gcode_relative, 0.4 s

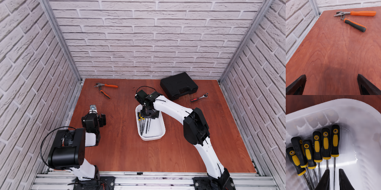R 377 12 51, 22 -5 -97, -15 -99 1, 14. L 371 373 55, 83 30 -47, 24 -95 -19, 85. Camera -118 66 886, 63 0 -78, 0 -100 1

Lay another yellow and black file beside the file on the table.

T1 G91 G1 X0.1 Y-0.7 Z-0.1 A-0.2 B0.0 C0.0 S13.8
